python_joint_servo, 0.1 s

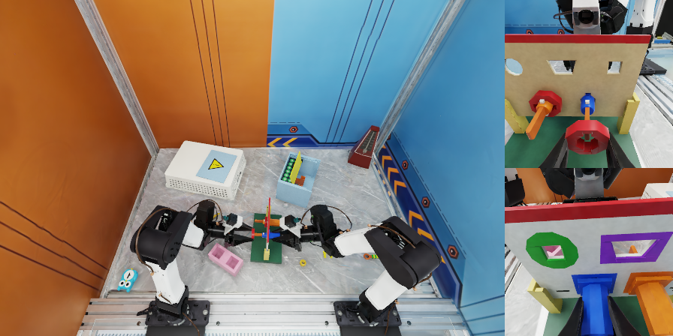R joints 29 96 27 39 -53 -23, 229 -20 89, 6 95 -31, 100 -7 -3, 24. L joints -16 105 27 42 77 34, 235 72 89, -7 -99 -13, -100 7 0, 37. Camera -127 61 900, 64 0 -77, 0 -100 0
right.servo_j([0.514, 1.684, 0.463, 0.674, -0.919, -0.409])
right.gripper.move(0.024)
left.servo_j([-0.271, 1.826, 0.469, 0.733, 1.344, 0.599])
left.gripper.move(0.037)

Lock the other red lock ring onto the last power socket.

right.gripper.move(0.000)
left.servo_j([-0.312, 1.859, 0.463, 0.860, 1.311, 0.504])
left.gripper.move(0.000)
